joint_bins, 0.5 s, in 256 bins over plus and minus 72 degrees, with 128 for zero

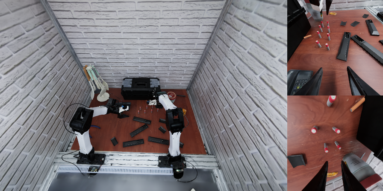R joints 14 118 98 -55 10 -73, 455 -233 93, 28 -12 -95, 95 -8 29, 32. L joints -13 114 64 -10 52 57, 374 69 66, 10 -84 -53, -99 -8 -6, 60. Camera -112 -102 932, 63 2 -77, 3 -100 -1

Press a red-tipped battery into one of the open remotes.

133 145 155 107 138 115 88 122 145 152 102 132 148 163
